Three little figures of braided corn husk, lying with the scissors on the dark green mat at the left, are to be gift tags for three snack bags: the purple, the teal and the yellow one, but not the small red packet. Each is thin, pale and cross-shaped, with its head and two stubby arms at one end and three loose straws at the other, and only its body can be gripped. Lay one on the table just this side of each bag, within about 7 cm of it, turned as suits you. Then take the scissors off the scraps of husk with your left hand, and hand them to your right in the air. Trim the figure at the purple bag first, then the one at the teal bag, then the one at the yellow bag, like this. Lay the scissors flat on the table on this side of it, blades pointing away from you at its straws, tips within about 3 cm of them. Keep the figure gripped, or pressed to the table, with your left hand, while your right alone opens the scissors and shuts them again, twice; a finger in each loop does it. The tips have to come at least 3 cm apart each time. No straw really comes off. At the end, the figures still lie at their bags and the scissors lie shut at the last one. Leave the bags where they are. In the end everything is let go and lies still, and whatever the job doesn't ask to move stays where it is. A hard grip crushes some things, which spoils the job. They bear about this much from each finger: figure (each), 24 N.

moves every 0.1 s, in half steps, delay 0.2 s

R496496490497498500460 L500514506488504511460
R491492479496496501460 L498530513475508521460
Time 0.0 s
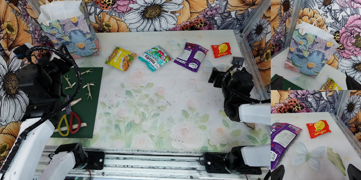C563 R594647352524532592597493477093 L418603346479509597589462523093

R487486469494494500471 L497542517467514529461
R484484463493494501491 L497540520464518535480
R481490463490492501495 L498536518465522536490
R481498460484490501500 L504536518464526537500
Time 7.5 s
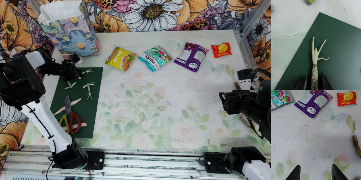C563 R579632316491566574599500512046 L413671366559575528542501409023

L497508494496500504494
L496506493496500504494
L496506493496500504494
L496506493496500504500
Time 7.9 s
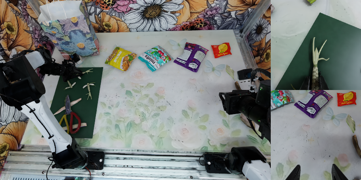C563 R579632316491566574599500512046 L413671366560575529542502409014

L497506491494500503500
L499506493494500503500
L499506493494500503500
L499504493
L499504493
L499504493
L499482493
L497460494
L497462494
L499462496
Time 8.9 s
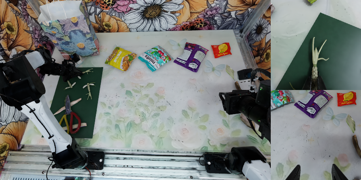C563 R579632316491566574599500512046 L413671366559575528542501409010

L501464501
L501464504
L503464506
L503464506
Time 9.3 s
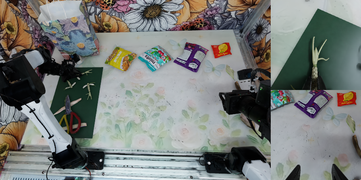C563 R579632316491566574599500512046 L412671365558578525542498409010

L503464509507500499500
L501466513508500500500
L511422514510502502500
L522380515510502504500
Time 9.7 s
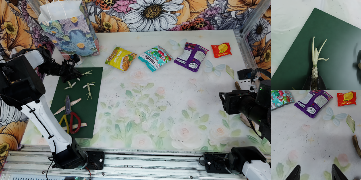C563 R579632316491566574599500512046 L413671363558578523542495409010

L552388508508502506500
L578422498503502506500
L592468487
L567504486492498500500
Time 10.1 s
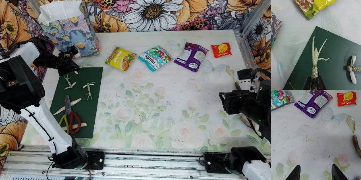C563 R579632316491566574599500512046 L416655366556579526540503408010

L558514494493494501500
L559508501498494504500
L575502500503494506500
L564496506506496506500
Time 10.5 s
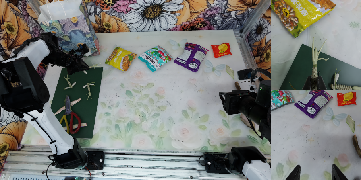C563 R579632316491566574599500512046 L430653362555581521538498407010

L563496509507496504500
L565500510504494504500
L573504505503494506500
L562502507503496503500
